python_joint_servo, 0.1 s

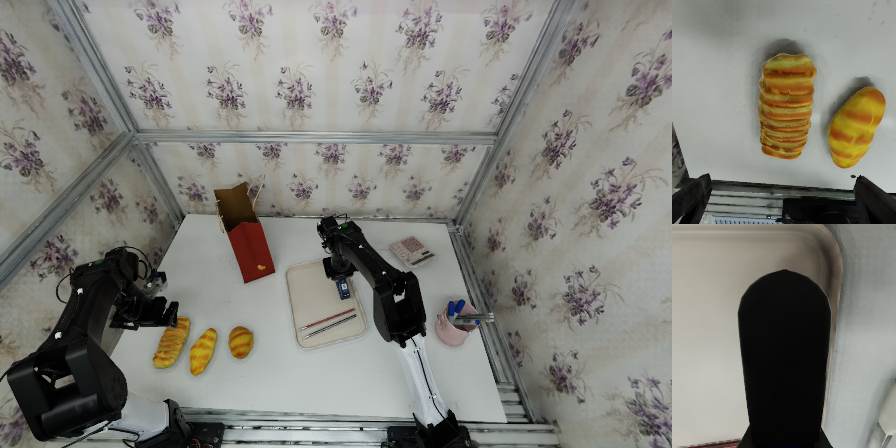R joints 27 137 124 -72 4 13, 430 -85 66, 12 -2 -99, 26 -97 5, 24. L joints 24 88 72 -75 0 22, 233 407 129, -2 0 -100, 4 -100 0, 94. Camera -87 -67 873, 68 0 -73, 1 -100 1
right.servo_j([0.465, 2.391, 2.164, -1.265, 0.072, 0.223])
right.gripper.move(0.024)
left.servo_j([0.413, 1.536, 1.255, -1.307, 0.004, 0.392])
left.gripper.move(0.094)

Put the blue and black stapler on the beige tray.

right.servo_j([0.464, 2.375, 2.166, -1.241, 0.086, 0.228])
right.gripper.move(0.013)
left.gripper.move(0.095)
